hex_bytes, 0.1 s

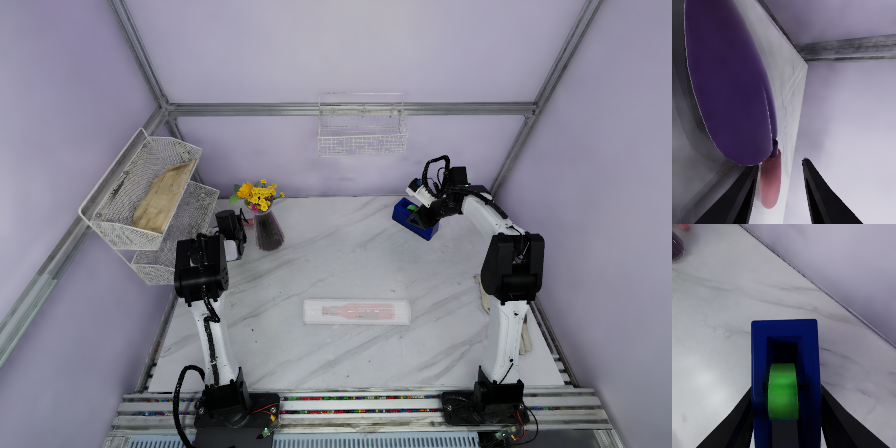R 266 755 668, -48 78 41, 67 2 75, 59. L -369 846 714, -25 48 84, -13 -88 46, 46. Camera 882, 0 77 64, 100 0 0

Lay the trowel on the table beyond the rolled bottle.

800800800800800800D067FE81282280080080083D
